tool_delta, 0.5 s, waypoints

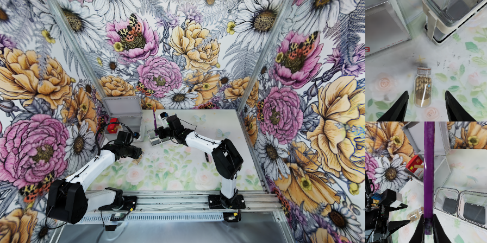R -158 691 510, -79 45 41, 60 48 63, 13. L -291 793 419, 16 88 44, 95 -1 -32, 59. Camera 902, 0 76 65, 100 0 0

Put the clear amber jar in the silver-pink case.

R537480508504510497487 L500500499500500500501
